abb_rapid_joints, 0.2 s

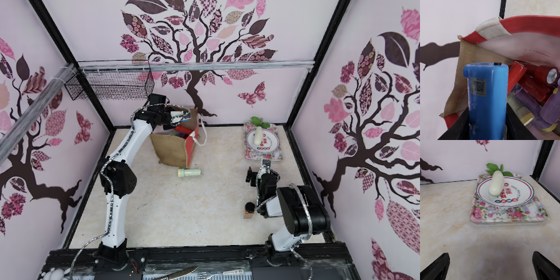R joints 4 92 13 59 9 5, 360 -306 89, 94 -9 -34, -10 -99 -3, 93. L joints -17 132 135 -45 11 70, 579 99 241, 64 -38 -66, -75 -13 -65, 35. Camera -128 -59 913, 64 0 -77, -2 -100 -1
T_ROB_R: MoveAbsJ [3.6,91.8,12.9,59.1,8.7,5.2], vmax, fine, tool0;
T_ROB_R: g_MoveTo 93.4;
T_ROB_L: MoveAbsJ [-17.4,132.5,134.9,-45.2,10.8,69.8], vmax, fine, tool0;
T_ROB_L: g_MoveTo 35.4;

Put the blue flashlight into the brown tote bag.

T_ROB_L: MoveAbsJ [-14.6,138.8,137.1,-45.3,17.4,74.3], vmax, fine, tool0;
T_ROB_L: g_MoveTo 0.0;
